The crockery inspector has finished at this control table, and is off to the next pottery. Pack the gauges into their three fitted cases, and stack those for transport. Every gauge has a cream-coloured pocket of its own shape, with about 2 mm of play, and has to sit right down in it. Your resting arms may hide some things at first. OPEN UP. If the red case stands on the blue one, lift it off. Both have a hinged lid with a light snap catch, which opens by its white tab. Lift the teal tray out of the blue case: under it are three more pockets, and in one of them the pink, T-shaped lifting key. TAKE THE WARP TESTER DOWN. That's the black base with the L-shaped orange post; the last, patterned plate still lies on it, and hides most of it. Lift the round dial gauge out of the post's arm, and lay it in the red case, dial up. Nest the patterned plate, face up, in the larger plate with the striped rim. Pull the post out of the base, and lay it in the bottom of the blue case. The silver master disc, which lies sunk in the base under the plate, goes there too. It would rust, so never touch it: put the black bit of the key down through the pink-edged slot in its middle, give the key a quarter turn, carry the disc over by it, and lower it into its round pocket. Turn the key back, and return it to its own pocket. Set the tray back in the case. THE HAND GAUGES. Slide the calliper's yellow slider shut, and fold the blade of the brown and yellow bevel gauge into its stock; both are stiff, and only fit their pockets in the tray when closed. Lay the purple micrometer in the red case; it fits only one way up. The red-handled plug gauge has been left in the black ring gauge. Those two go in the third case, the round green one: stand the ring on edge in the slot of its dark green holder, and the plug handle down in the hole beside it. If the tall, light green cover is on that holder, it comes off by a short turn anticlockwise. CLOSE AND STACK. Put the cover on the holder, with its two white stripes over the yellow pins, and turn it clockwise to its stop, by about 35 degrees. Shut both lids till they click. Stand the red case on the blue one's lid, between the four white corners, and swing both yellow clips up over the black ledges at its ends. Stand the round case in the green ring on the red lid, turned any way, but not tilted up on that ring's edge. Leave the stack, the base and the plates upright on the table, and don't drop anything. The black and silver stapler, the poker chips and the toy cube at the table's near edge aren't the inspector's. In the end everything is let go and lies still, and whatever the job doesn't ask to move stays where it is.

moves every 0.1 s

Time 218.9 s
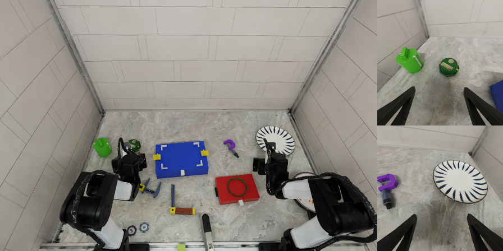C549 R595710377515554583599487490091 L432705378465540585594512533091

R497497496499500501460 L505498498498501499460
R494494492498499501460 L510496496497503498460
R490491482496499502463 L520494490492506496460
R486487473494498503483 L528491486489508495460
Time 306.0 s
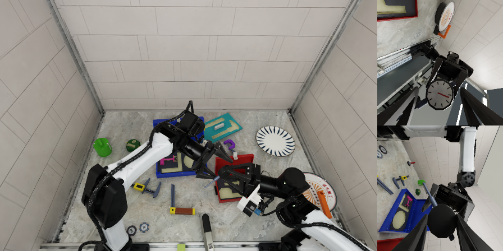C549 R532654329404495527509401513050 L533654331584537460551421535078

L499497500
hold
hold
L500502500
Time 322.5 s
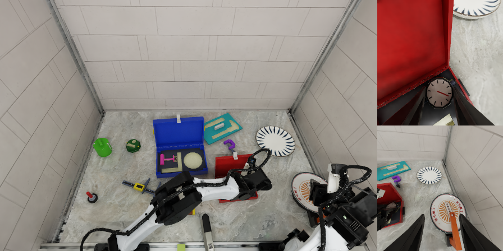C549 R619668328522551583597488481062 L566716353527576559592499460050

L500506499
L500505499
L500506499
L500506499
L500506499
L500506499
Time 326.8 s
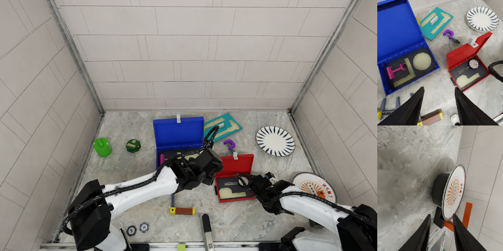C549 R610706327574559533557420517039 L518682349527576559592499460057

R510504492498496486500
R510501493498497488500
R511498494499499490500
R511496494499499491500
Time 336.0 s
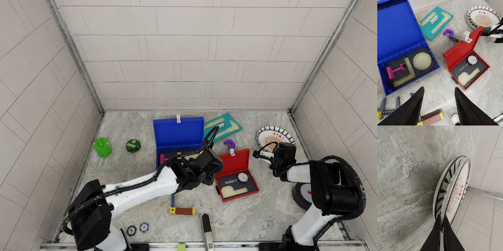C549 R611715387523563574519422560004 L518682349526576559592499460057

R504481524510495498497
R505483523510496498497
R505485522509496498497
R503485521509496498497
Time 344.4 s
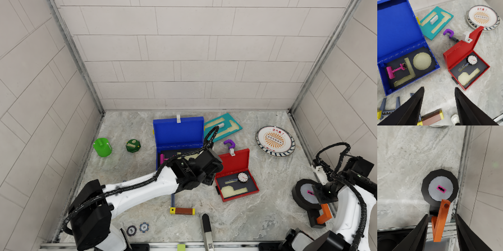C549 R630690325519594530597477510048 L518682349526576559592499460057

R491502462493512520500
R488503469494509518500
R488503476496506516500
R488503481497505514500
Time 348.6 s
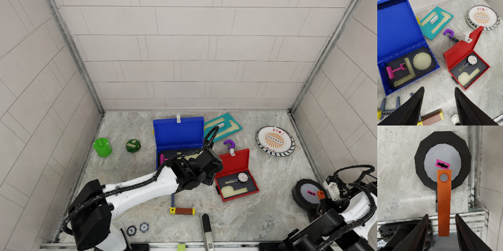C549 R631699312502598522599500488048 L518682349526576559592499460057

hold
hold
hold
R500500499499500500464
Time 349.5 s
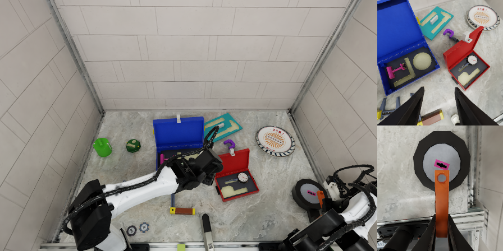C549 R631699312503598521599499488018 L518682349526576559592499460057

R500500499499500501504
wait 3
R500496499
R499492499
R498485498499500502500
R497478498
R499472499500500501500
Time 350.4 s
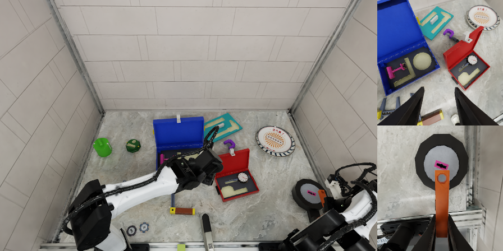C549 R632697312503598521599500488018 L518682349526576559592499460057

R500473500501500499500
R500481500
R500488501
R500493501
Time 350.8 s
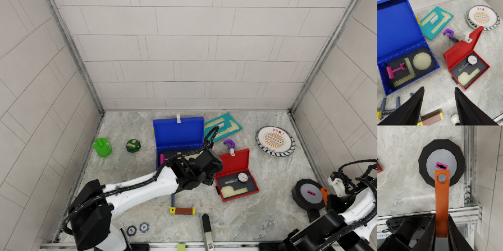C549 R631692311502598520599500488018 L518682349526576559592499460057

R501494501
R503493502
R503493502
R503494503
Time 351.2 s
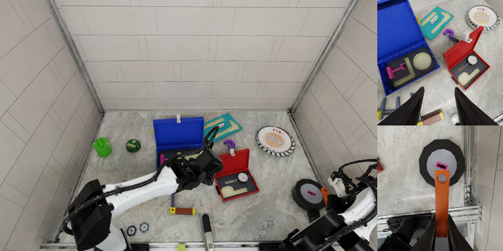C549 R632691311502598520599500488018 L518682349526576559592499460057

R502496502
R500498502
R500498502
R500498502
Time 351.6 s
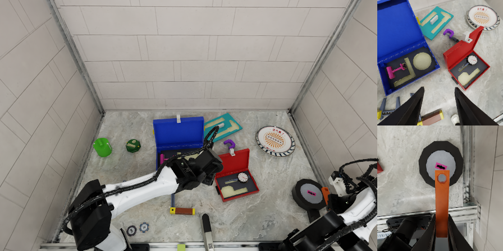C549 R632690312503598521599499488018 L518682349526576559592499460057

hold
hold
hold
hold
R497493499500500502500 L508499497502508500475
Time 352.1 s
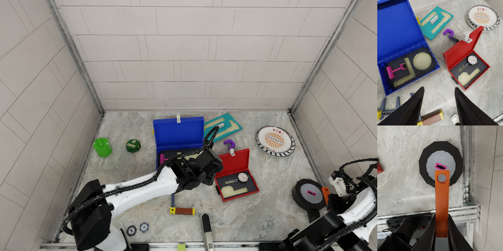C549 R632690312503598521599499488018 L518682349527576559592499460051

R494486497499500503500 L515498494505516500475
R482482505506501505500 L520499491507523501487
R470483512513502508500 L521499488508526501500
R468489513513502508500 L519494490507522499500
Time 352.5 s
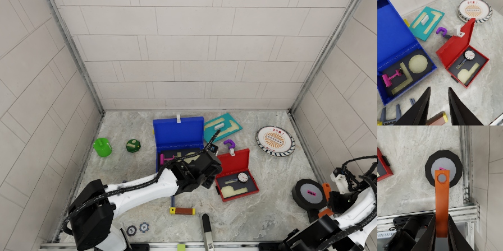C549 R628684313503596528599501487018 L521686348533575557584504446032

R462494516515502511500 L520491489508523498500
R458501519516502513500 L521489488508523497500
R458505518515503514500 L520491487508523498500
R456506519515502516500 L521492486508524498500
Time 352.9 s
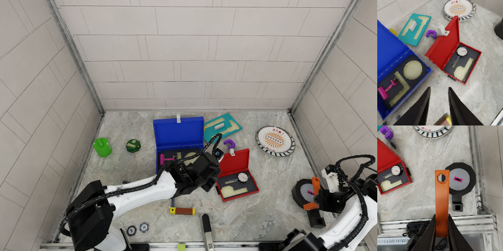C549 R616682318496591542599510488018 L525686346542573553573508432032

R457506521515501517500 L522492485508525498500
R463507519512501516500 L520491486508523497500
R463507520512500517500 L521491485508524497500
R462506522512500518500 L521492484509526497500
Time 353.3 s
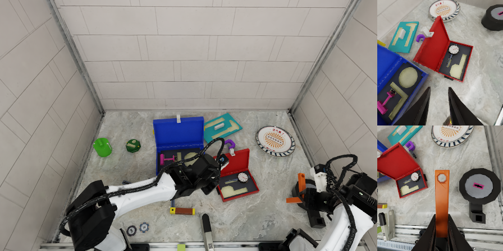C549 R604683322484584553597523493018 L528688344550572548558513419032

R468506520511500517500 L519491485508523497500
R467505521510499518500 L520492485508524497500
R466504524510498520500 L521492485508526498500
R470504521509497517500 L518493486507522497500
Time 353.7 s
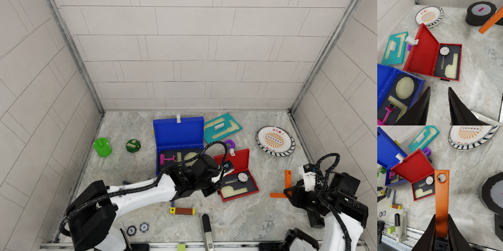C549 R592685326469575558592538500018 L532688341559570541540518410032

R468502522508496518500 L518496485507524498500
R466500524508495519500 L519500484507525499500
R470501521507495516500 L517500486506522499500
R469501521507494518500 L519504486506523500500
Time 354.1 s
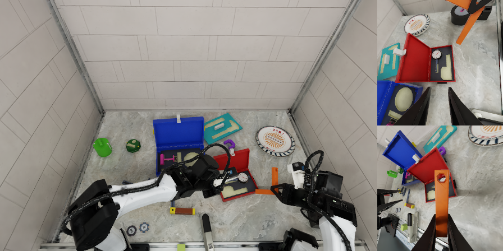C549 R582686330454567558585552508018 L536689337565569532522523405032

R466499523507493519500 L520504487506525500500
R471499519506493516500 L518502489505521499500
R468499520505491517500 L515496493504515497500
R465499521504490519500 L513487497504509495500
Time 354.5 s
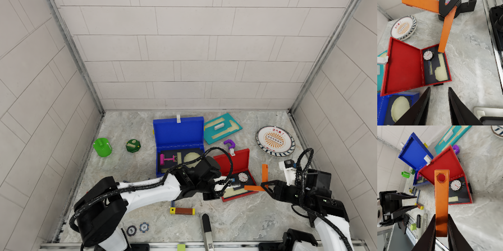C549 R573687334439557555575564516018 L538693334566571524506526404032

R470500518504491515500 L512485499503506494500
R471499516503490515500 L511486500502505495500
R474495517505491514500 L511486500502504495500
R471497514504489514500 L509487500502503495500
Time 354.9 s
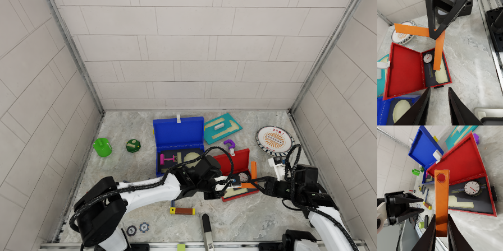C549 R564688337427549547564574520018 L539691334569569522504527404032

R478497510505492511500 L506491500501502496500
R483500507503493509500 L503496500
R486501505502494507500 L501498500
R486504503500493506500
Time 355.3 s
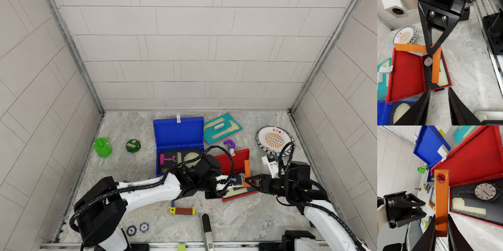C549 R560689339421545542557579522018 L541690334571567521503528404032

R487506501500494505500
R488505501501495504500
R489505500501495504500
R489507500500495504500
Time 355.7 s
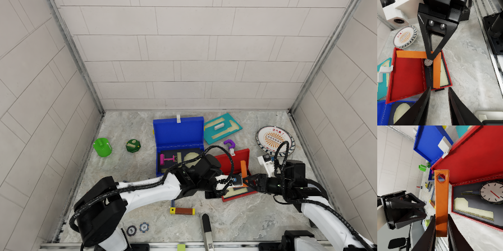C549 R557691340418544537554581522018 L541690334571567521503528404032

R490508499499495504500
R492506499500496504500
R494503499501497503500
R495501498502497503500
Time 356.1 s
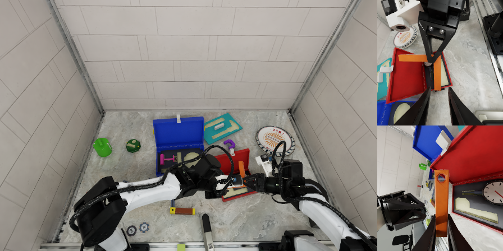C549 R555692340417544535552583521018 L541690334571567522503528404032

R496502498502497502500
R496502498502498502500
R496502498502498502500
R497502499502498502500
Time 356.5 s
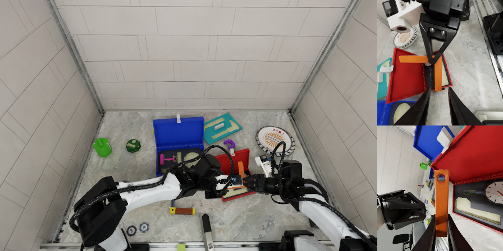C549 R555693339416543534551583522018 L541690334571567522503528404032

R498500500
hold
hold
hold
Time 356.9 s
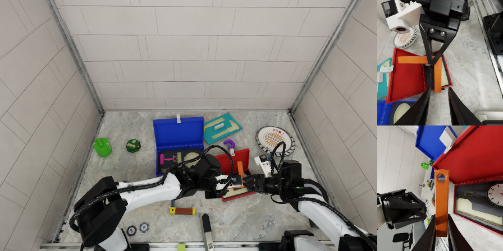C549 R554692339415541534550583524018 L541690334571567522503528404032

hold
hold
L507502503501500499517
L513505507501500497517
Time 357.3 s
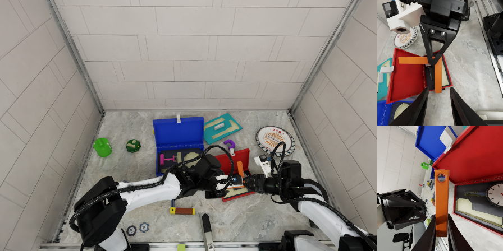C549 R554693339415541534550583524018 L541689335572566522503528404044

L517510508501500497510
L516515507
L514514504
L510508502
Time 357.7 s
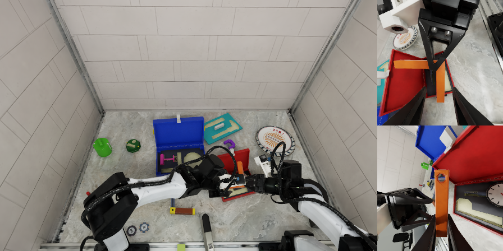C549 R554693339415541534550583524018 L545693337572566522503529404049

L509505501
L508507500499500500500
L509510500
L508513499
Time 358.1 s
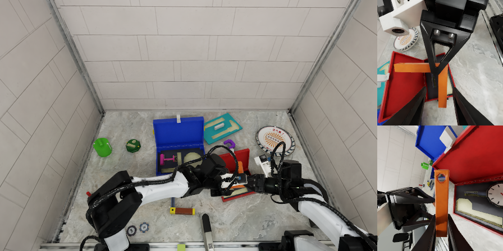C549 R554693339415541534550583524018 L547694338573565523504529404049

L507514499
L506512498499500502500
L505509497
L504506497
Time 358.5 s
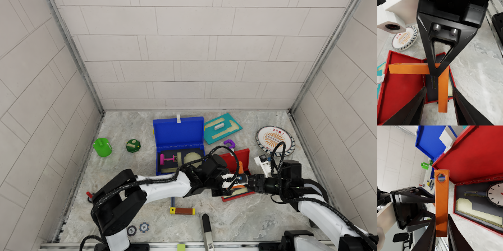C549 R554693339415541533550583524018 L548695339572565523504529404049

L503506496
L503507495
L502507495
L502507496
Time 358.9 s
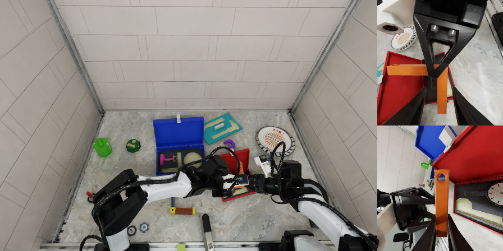C549 R554693339415541533550584524018 L548696338572566522503529404049

L501504498
L500502500
hold
hold
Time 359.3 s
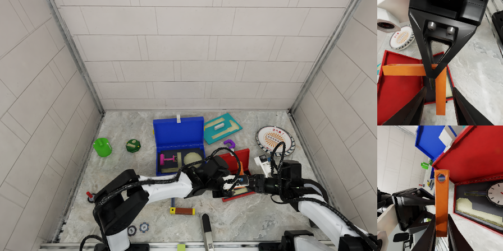C549 R554693339415541533550584524018 L548697338571566522503528404049

L500500500500500500462
L500500499500500500462
L500500500500500500479
L500500501500499500493
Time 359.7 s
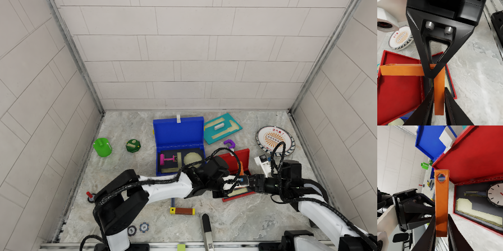C549 R554693339415541534550583524018 L548697337571567522503528404018

L500500501500499500493
L500500501500499500494
L500500501500499500504
L500500501500499500490
hold
L500500501500500500504
R500501500500500500514
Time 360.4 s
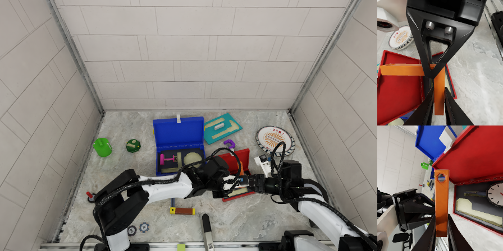C549 R554693339415541534550583524020 L548697338571567522503528404018

R500500500500500500512
R500500500500500500508
L501498499
L501497499
L501497499
R507499492498498500500 L501498499
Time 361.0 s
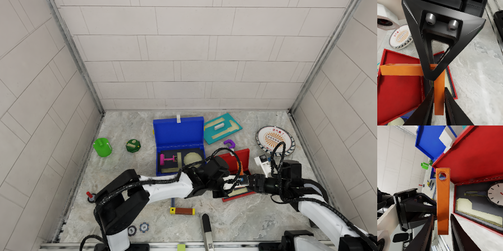C549 R554693339415541533550583523030 L548697338571567523504528404018

R513497485497497500500 L500498499
R513496484498496500500
R512489490501497500500 L500499499
R511487494503497500500 L500499498
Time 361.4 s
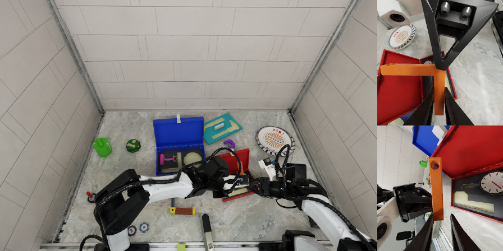C549 R559693335416543532550584520030 L548697338571567522504528404018

R512486498503499500500
R510486499504498501500
R507487499503498501500
R506488499503498501500
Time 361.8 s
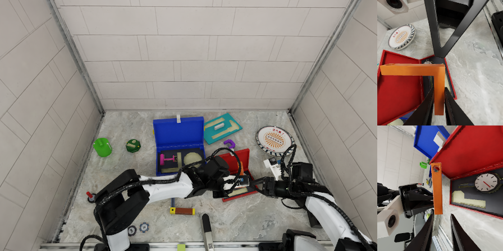C549 R563691335416543533551583521030 L549697338571567522503527404018

R506489500503498501500
R507489500503499501500
R506490501
R503491500
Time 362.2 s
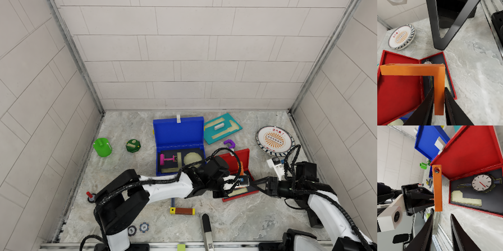C549 R565690335417543535552583521030 L549697338571567521503528404018

R500492501501498502500
R499493501501498502500
R500493502
R500492503502498502500
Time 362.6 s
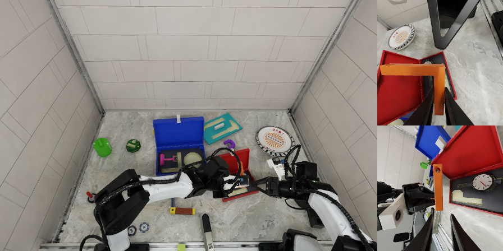C549 R565689335416543534551583522030 L549697338571567521503528404018

R500493502
R499496501
hold
hold
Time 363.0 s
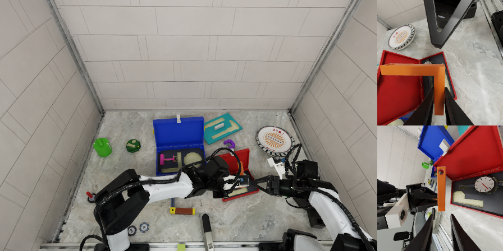C549 R565688335415541534550583524030 L549697338571567521503528404018

hold
hold
L485497502497500505500
L470494503494500510500
L468493502493500510500
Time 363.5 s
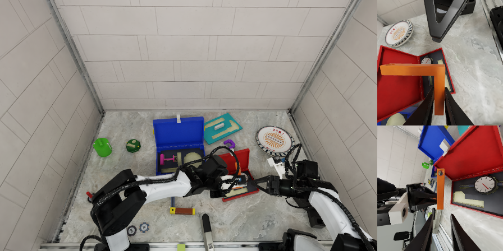C549 R565688335415541534550583524030 L544697338568571520502525403018

L465486507493500510500
L464485506493500511500
L461486505492501512500
L458486507492500512500
